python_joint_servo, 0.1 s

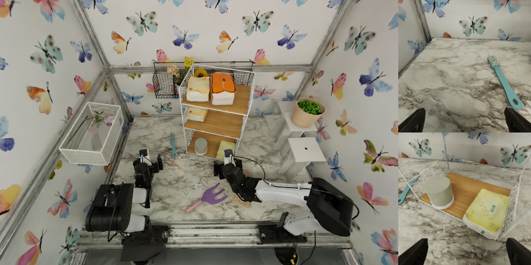R joints 54 83 36 15 38 21, 303 -65 144, 89 18 -42, 20 -98 1, 89. L joints 0 83 11 55 -5 -3, 351 328 108, 95 10 -30, 11 -99 1, 89. Camera -120 62 896, 63 0 -77, -1 -100 -1
right.servo_j([0.942, 1.456, 0.623, 0.262, 0.664, 0.365])
right.gripper.move(0.089)
left.servo_j([-0.002, 1.451, 0.189, 0.962, -0.090, -0.049])
left.gripper.move(0.089)

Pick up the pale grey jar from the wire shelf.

right.servo_j([0.993, 1.600, 0.727, 0.323, 0.712, 0.338])
